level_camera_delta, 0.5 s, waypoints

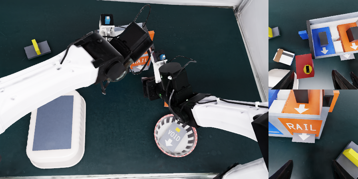R 124 656 365, -25 64 73, 94 -1 33, 68. L -37 545 362, -15 76 64, 99 8 14, 66. Camera 714, 8 90 44, 100 -9 0

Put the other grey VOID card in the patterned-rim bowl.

R467498515503505502501 L478479531513486494499
